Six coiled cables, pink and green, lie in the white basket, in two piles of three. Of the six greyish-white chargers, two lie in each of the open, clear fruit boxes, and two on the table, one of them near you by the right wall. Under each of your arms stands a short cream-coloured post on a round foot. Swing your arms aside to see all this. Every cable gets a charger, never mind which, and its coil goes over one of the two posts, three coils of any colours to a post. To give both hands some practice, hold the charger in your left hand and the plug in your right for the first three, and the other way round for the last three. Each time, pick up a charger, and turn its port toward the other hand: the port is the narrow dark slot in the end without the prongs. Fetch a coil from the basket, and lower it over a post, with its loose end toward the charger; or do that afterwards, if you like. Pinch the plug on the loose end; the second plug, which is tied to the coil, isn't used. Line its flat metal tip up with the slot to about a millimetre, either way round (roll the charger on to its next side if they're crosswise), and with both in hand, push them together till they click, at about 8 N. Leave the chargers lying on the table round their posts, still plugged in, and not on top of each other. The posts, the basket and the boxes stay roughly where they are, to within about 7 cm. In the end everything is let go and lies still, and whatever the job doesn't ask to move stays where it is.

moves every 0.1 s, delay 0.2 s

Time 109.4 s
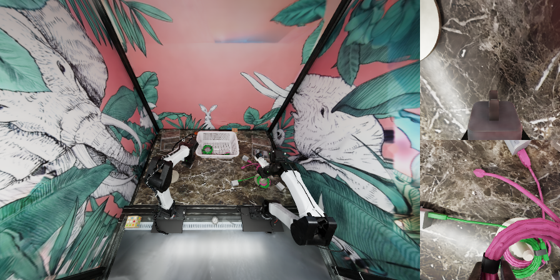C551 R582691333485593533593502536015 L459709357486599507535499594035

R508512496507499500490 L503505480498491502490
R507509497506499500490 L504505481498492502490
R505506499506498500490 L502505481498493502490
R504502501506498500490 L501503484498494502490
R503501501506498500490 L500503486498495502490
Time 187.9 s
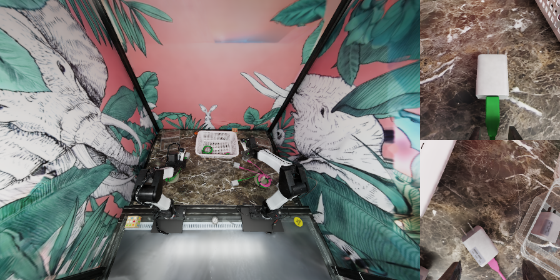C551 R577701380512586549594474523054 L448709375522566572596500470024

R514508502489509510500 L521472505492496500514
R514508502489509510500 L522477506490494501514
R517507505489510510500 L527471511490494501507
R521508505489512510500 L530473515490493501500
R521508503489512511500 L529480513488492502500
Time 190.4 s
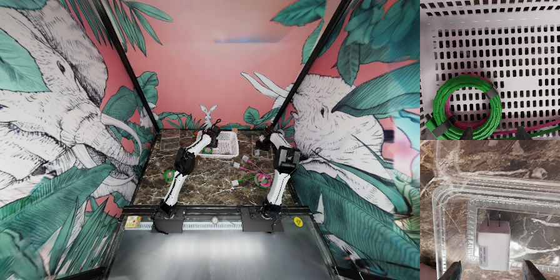C551 R603710393494598519598510482054 L503704400505593537600499490038

L502509500
L503509500
L502507501
L502505501
L501503501
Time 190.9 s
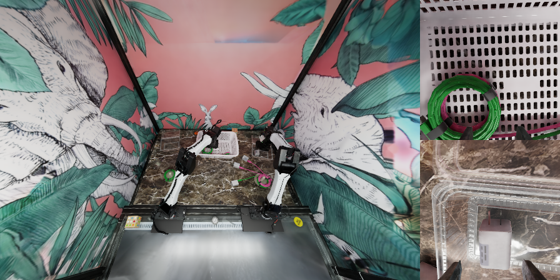C551 R603710393493598518598510482054 L504706400504593536600499491038

L501503502
L501503502
L501503501
L502502501
L501500501
hold
L500499502
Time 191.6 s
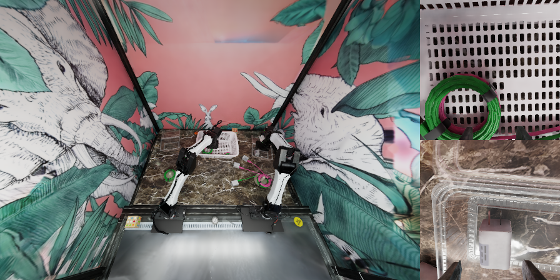C551 R603710393493598518598510482054 L504707400503593536600500491038

L500498502
L500498502
L500498501
hold
hold
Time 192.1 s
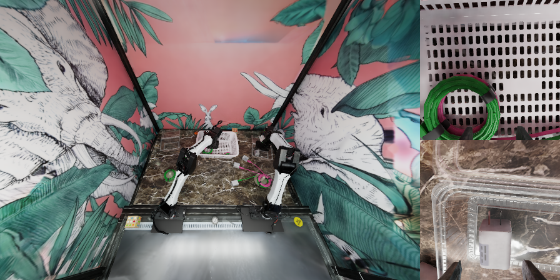C551 R603710393493598518598510482054 L504707400503593536600500491038

hold
R500504500500499500500 L500506500
R500509500500498500500 L501512500
R500515500 L500517500
R499521500 L499521498
R499524498500497500500 L499520498
R499523497499497500500 L500517499
R499519499 L500516499
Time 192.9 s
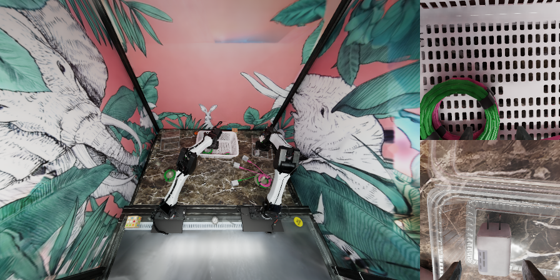C551 R603713393494598518598510482054 L505711401503593537600500491038

R499513500 L499514498
R499513499 L498515497
R498515497 L498515496
R498517497 L498517496
R498517496 L498516496
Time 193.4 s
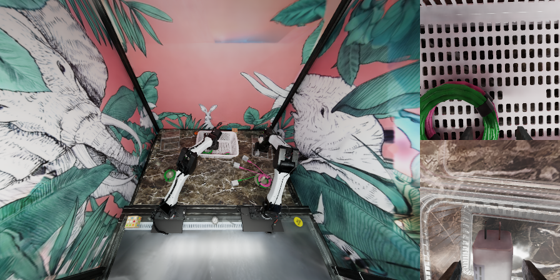C551 R604717394494598519598510482054 L505713401504592538600499491038

R498513497 L498514496
R498510497 L498511496
R498508497 L498510496
R498508497 L497509496
R498508496 L497509496
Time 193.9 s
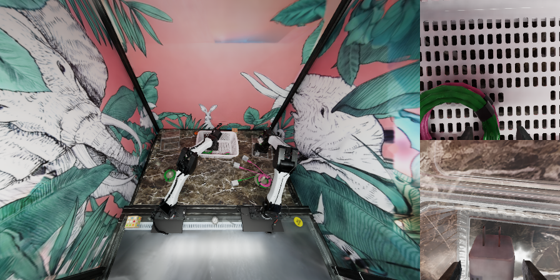C551 R604719394494598519598510482054 L505715401504592538600499491038

R498506496 L498508496
R499504498 L499505498
R499502500 L499502499
hold
hold
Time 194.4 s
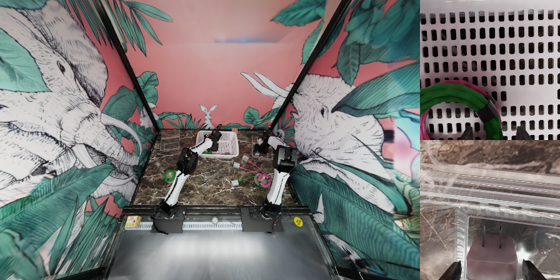C551 R603720393493598518598510484054 L505717400503593536600500491038

hold
hold
R499500499500500500464 L500500500500500500471
R500500499500500500464 L500500500500500500471
R500500500500500500481 L500500500500500500485
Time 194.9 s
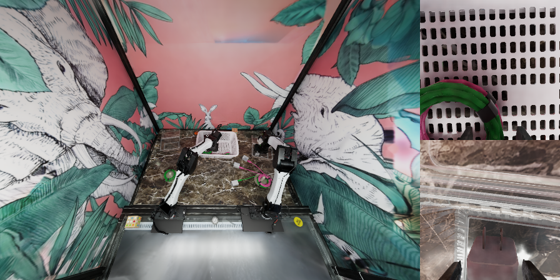C551 R603721393493598518598510484037 L504717400503593536600500491024

R500500499500500500484 L500500500500500500494
R500496499500500500484 L500500500500500500494
R499491499500500500484 L500500500500500500494
R499481499 L500496500
R500470499 L500492500
R500458500 L500476500
R500447503 L500461500
R497441502503501499490 L499441500
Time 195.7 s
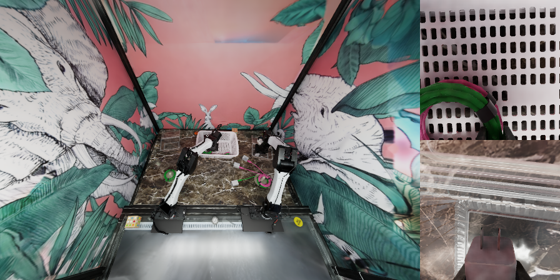C551 R603719392492599515598510484035 L504717400502593536600501491015

R494439498503502499490 L497430497
R490444492503504499490 L491436490499498500490
R485450490504505499490 L486448484497498501490
R482456488503506498490 L482460479495497503490
R488466491503505498490 L486470483496498502490
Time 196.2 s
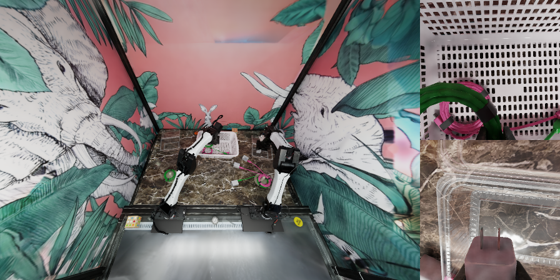C551 R601706391492599515598510482035 L505693402505591540600498492015

R485475486502507498490 L486464485499498500490
R481480482501510498490 L484464484500497500490
R475480480502511497490 L481453483502496499490
R480476489504509497490 L484451488505496497490
R481475491506510497490 L482439488508496496490
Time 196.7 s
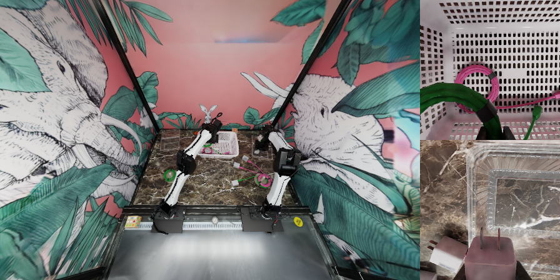C551 R591702384493599512597510476035 L501686397502594535600500495015

R481477490506512497490 L479433487509496495490
R477480484505514496490 L476432484509495495490
R470479482505514496490 L470436479507494497490
R467478482506515497490 L465441475505492498490
R474478485506515497490 L467451475503493499490
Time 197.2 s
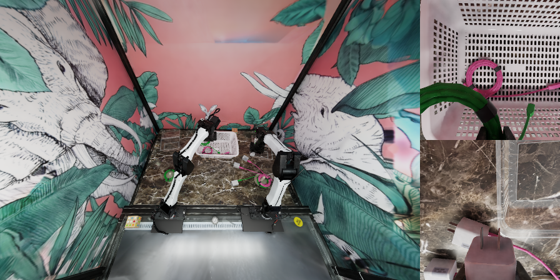C551 R580701377496599512594507467035 L496671393503591540600497499015

R477480486506516497490 L463465471500492501490
R478481486505516497490 L460477467497491502490
R477483484505516497490 L458483465495491503490
R475483483505516497490 L457484467498490501490
R475483481505516497490 L458488468501491500490
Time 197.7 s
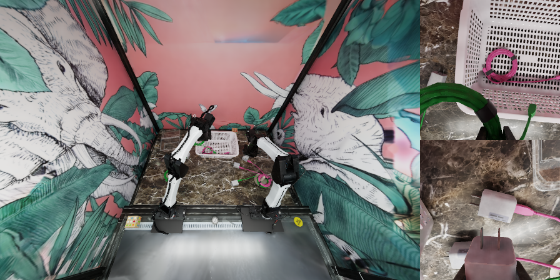C551 R568700371500599512590506456035 L485665384497593535600500507015

R476484482505516497490 L460491469503491500490
R477487481504516497490 L465494476506491498490
R479490481504516497490 L469499482508492497490
R479492480503516496490 L470507482508492498490
R489489487504513497490 L480500491508494498490
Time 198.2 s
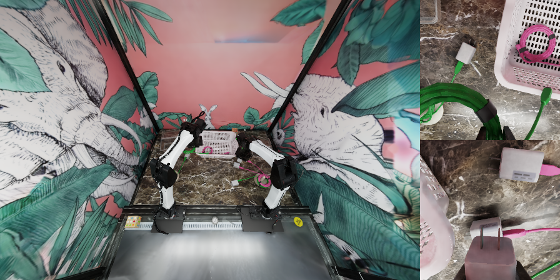C551 R553701363503599511583504444035 L468671370490595528598504519015

R488491488505513497490 L481499492509494497490
R488495487504513497490 L480501492509494497490
R483497484504514496490 L472509484507493498490
R485495489504511497490 L479501489507495498490
R486497490504511497490 L480501491508495498490
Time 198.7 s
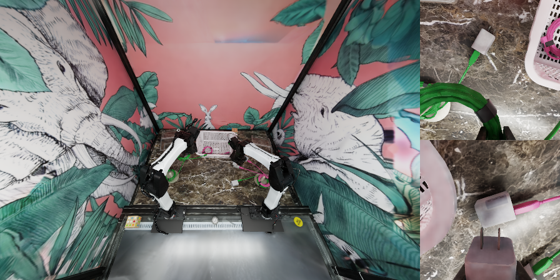C551 R546702357505599510577502436035 L459679364488595528597504525015

R486502489503513497490 L479504490508494498490
R482506486503514496490 L473511484507493499490
R486505488502510496490 L480503490507495499490
R486506489503511496490 L481503492508495499490
R486505490503512496490 L479506492508495499490
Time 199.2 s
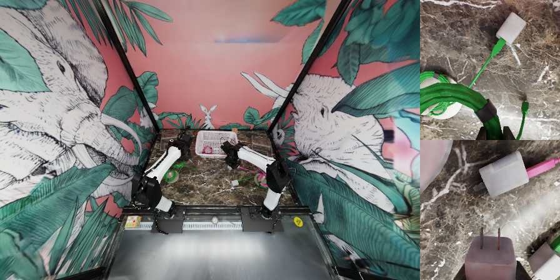C551 R535705350507599509570502429035 L450687356487595528594504533015

R483506489503513496490 L473513485506494499490
R486504491503510496490 L479506490506496499490
R488501494504510497490 L484504494507497499490
R490497498505509498490 L488503497507499499490
R489496499505508498490 L487506494506498499490
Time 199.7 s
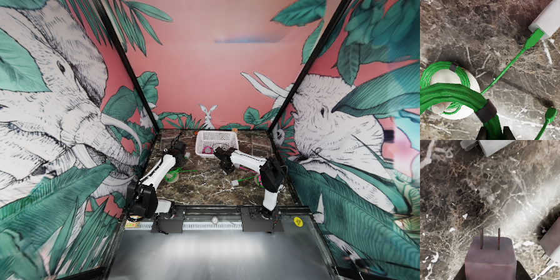C551 R529710344510599507564499423035 L442694351485595529592503540015

R489496499504507498490 L488504495505499500490
R490495501504507498490 L491501498505500499490
R493493502505506498490 L494498500505500499490
R494493502504505498490 L495497501505500499490
R495493502504504498490 L497497500505501499490
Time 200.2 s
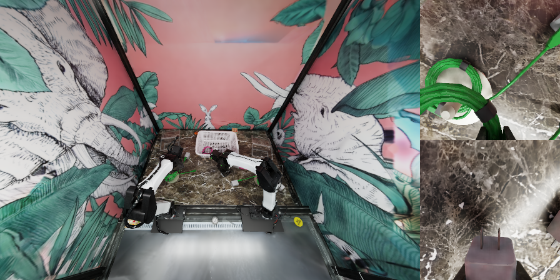C551 R525712342511599506558498419035 L437700348483594529590503544015

R495493502504504498490 L496497500505501499490
R495493501504504498490 L496498499504501499490
R495493501504503498490 L496498500504500499490
R496493502504503498490 L498496501504501499490
R498492504504503498490 L500494501504501499490
